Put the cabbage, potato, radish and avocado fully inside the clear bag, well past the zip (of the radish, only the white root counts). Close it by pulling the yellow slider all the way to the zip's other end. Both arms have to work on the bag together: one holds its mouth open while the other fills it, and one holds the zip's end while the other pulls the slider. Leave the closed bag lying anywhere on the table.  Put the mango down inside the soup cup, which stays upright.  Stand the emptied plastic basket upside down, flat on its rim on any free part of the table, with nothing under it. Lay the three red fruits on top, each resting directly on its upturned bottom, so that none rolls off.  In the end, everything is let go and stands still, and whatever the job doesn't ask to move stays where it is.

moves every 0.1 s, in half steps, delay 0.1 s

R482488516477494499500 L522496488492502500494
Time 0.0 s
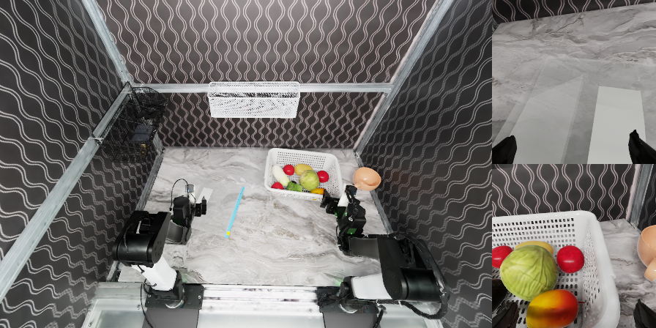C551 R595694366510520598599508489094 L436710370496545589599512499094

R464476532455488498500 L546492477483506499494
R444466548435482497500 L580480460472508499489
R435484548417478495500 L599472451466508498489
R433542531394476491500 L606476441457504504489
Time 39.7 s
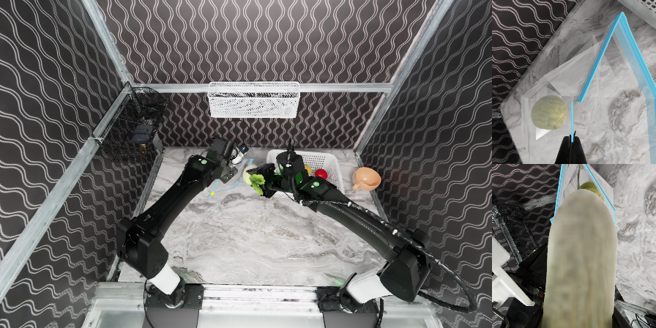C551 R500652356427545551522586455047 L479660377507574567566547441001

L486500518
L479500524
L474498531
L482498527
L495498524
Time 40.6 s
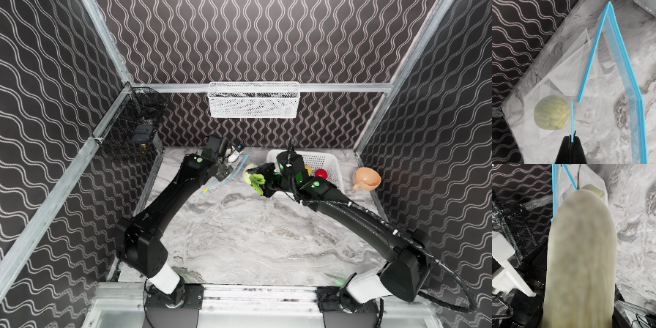C551 R500651356427545551522587455047 L475660379507575566565547440001

L505498517
L501500513
L501500507
L501496504
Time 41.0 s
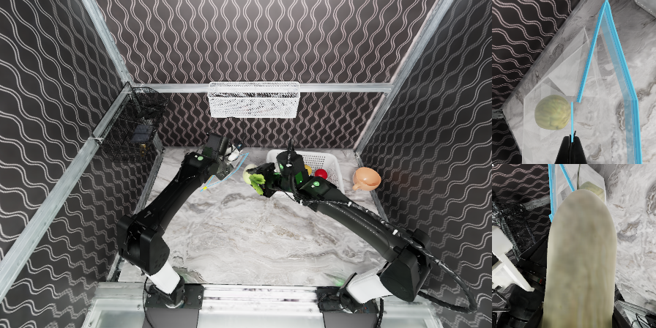C551 R500651356427545551522587455047 L476661380507575566565547440001

L501496504
L501496501
hold
hold
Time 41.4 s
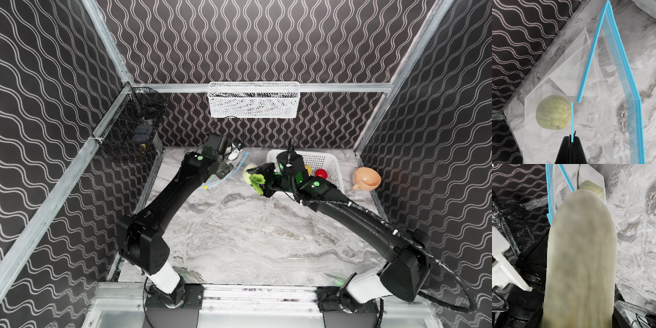C551 R500651356427545551522587455047 L476660381508574567565547441001

hold
R512514489 L512508486
R521526478 L527512473
R531542469 L536522462
R533552468 L539532451
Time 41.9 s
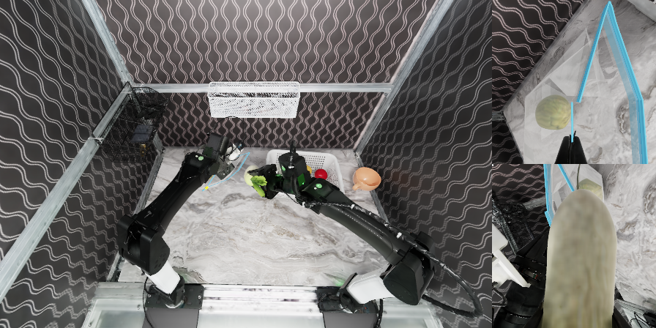C551 R502653352427545551522586454047 L479661380509574567565547440001

R519540485 L531534451
R506524497 L521528454503492500499
R498510507 L506512468504492499499
R497512506 L497500479504492499499
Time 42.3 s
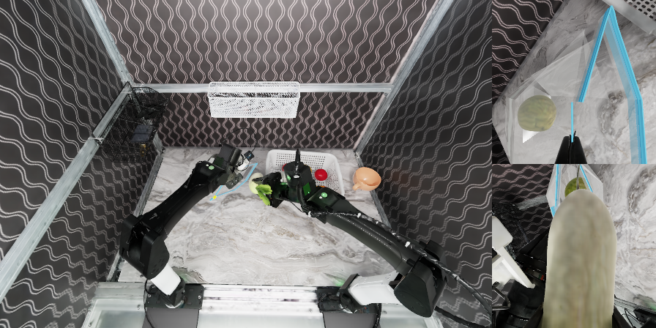C551 R505656349427546551522586454047 L485668373510576565563546437001

R498514504 L488492487504492499499
R498516504 L486490488506492500499
R500516503 L488492487503494500499
R499510501 L488494487503494500499
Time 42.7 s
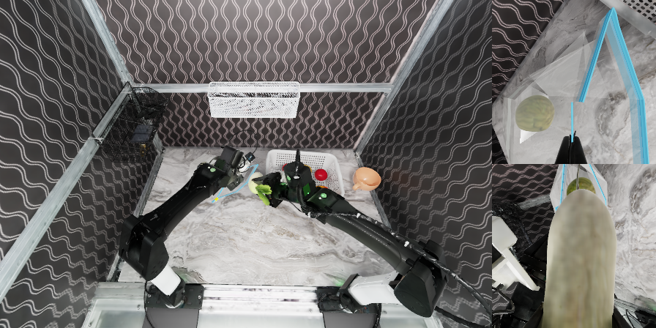C551 R505657349427545551522587455047 L485668374509575566564546439001

R499506501 L491496487
L493500490
R500504500 L497504494
R500506500 L499506496
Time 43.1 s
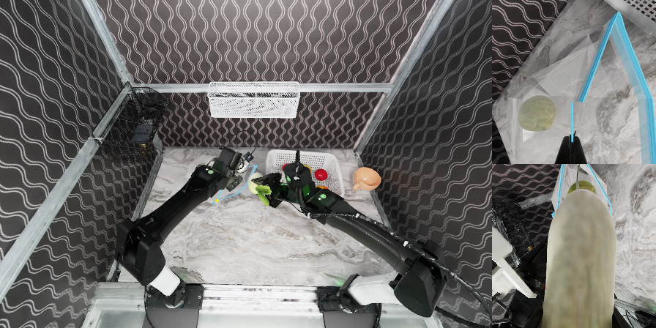C551 R504657350426544551521587456047 L484666372508574567566547441001

R501506501 L499506499
R501506501 L499504499
R501506501 L500504497
R500506500
R500506500
R500504500
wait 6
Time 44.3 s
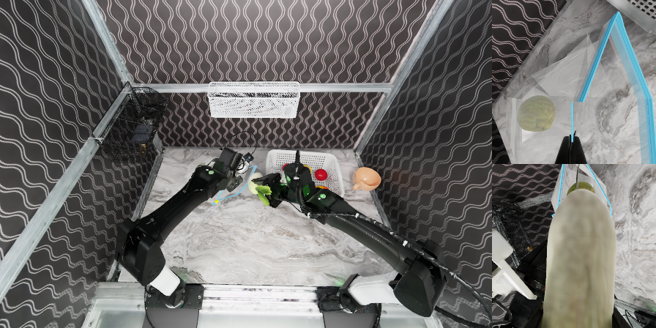C551 R504657350426545551522587455047 L484667372507574567566547441001

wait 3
R484502515
R467504532
R460512539
R461506541506502503500
R466500537510502508500
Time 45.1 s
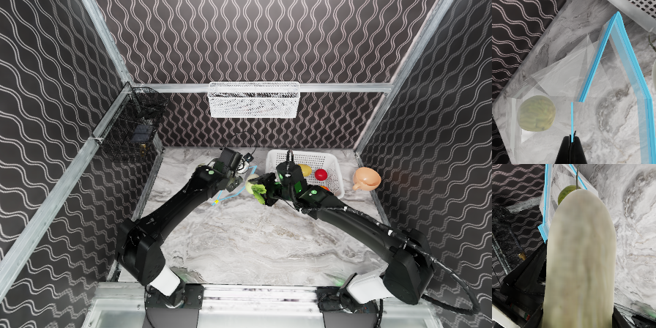C551 R501665354428550548525583451047 L484667372507574567566547441001

R464496538511502509500
R463496539511502509500
R460498539511502509500
R466496534511502509500
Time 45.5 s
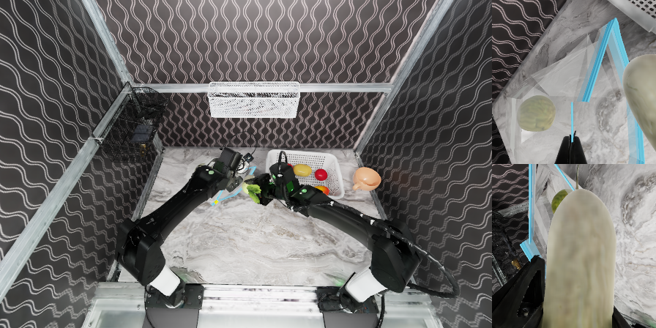C551 R497672358428550548525583451047 L484667372507574567566547441001

R469496528511502509500
R478494520511500509500
R482500516511502509500
R482510516510502508500
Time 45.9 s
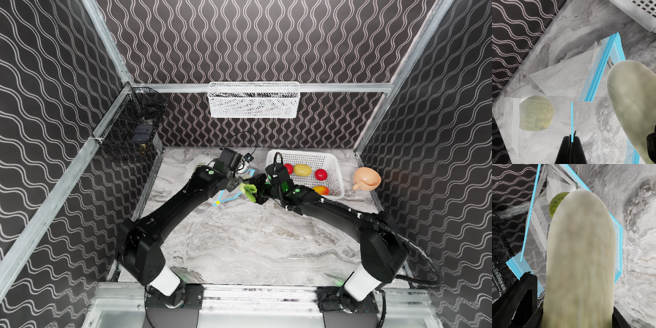C551 R495675361428549549524584452047 L484667372507574567566547441001

R481526517505502506500
R475532523504500504500
R470530527
R467526530504502504500
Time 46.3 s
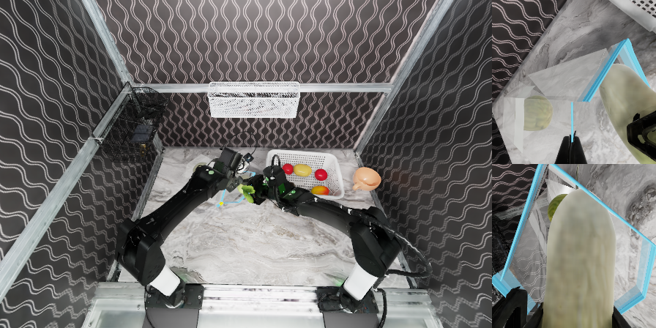C551 R492680364427547550523585453047 L484667372507574567566547441001

R464518532505502506500
R473500530507504505500
R485486528507506505500
R492478518507506505518
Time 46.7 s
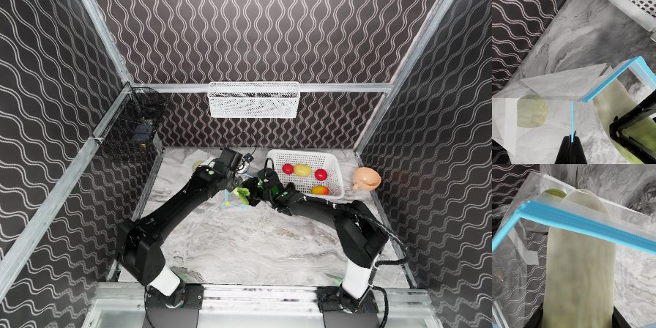C551 R488687365426548547525585453047 L484667372507574567566547441001

R495478518507506505518
R495478515507506505512
R495478515507504505500
R492480512504504504500
